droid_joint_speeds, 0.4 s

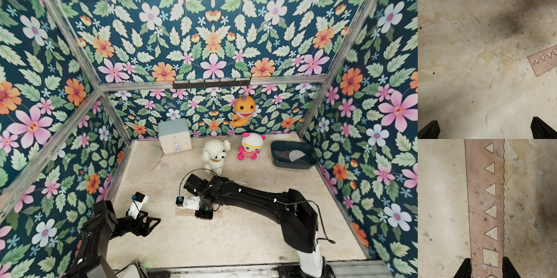R joints 59 117 95 -55 -5 -24, 224 81 83, 4 25 -97, 99 -12 1, 30. L joints 32 68 33 -50 47 52, 211 295 77, 43 -58 -69, -47 -80 38, 88. Camera -47 37 824, 69 0 -73, -3 -100 -3

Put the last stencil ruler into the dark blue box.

[-0.13, -0.39, -0.41, 0.01, 0.02, -0.06, 1.00, 0.00, 0.00, 0.00, 0.01, -0.01, 0.01, 0.00]
